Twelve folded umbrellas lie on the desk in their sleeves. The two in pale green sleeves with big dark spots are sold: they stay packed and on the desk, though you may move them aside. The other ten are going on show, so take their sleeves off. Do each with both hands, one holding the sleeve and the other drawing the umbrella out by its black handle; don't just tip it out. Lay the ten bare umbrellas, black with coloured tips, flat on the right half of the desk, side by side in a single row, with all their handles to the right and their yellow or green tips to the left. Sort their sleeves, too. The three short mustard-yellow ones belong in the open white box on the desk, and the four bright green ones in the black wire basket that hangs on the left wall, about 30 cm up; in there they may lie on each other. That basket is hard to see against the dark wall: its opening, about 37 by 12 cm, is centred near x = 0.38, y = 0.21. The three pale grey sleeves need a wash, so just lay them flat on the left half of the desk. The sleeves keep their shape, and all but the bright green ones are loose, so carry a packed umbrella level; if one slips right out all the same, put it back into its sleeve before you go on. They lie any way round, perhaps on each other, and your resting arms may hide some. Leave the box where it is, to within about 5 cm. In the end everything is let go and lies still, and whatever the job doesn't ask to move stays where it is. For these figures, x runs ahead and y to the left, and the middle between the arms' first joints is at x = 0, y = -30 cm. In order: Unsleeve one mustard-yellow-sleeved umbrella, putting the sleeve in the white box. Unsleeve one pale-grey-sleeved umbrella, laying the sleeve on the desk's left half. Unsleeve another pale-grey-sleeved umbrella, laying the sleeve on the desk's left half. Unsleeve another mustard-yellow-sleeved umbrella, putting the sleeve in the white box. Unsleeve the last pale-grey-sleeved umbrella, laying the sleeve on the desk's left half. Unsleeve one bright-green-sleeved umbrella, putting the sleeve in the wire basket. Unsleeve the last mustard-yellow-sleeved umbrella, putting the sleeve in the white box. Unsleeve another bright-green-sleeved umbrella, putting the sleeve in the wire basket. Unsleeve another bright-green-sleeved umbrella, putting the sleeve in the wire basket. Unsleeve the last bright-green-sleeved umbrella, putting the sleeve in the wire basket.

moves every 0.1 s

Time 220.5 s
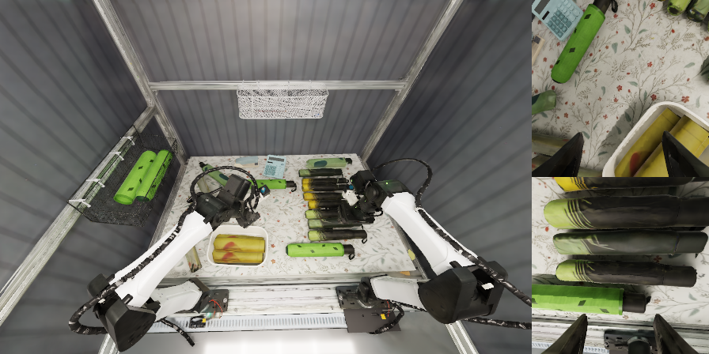C551 R577661327493599508600508499058 L484647333531584544554522419067

R497494510503516497500 L524516490497506498500
R498493509503518497500 L527516489497507498500
R495492510503519497500 L533519486496509499500
R497494510503516497500 L526515488497507499500
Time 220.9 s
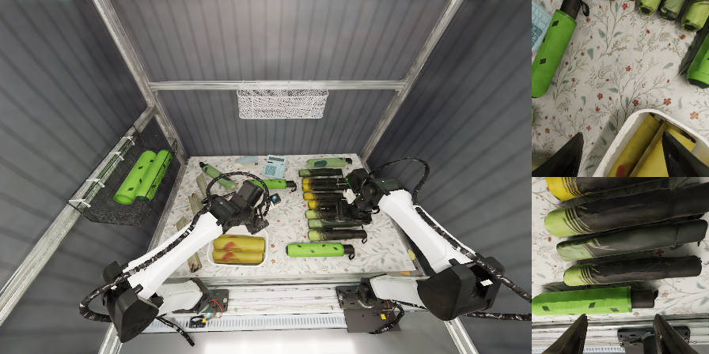C551 R575660327495600508599507484058 L493652328535587535545518412067

R497494510503517497500 L525515489497506499506
R497494509502518496500 L527515488497507499506
R495492509503519496500 L533519485495509499500
R497493509503515497500 L526516488496507499500
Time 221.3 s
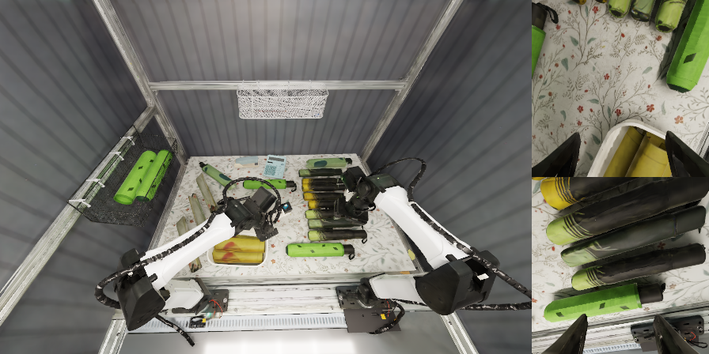C551 R573658328497600506595505470058 L502658323537589527535513407072

R498494509503516497500 L525514489496507499500
R498494509503517497500 L528513488497508499500
R495493509503519497500 L534517485496510500500
R497494509503515497500 L528511489497508499500
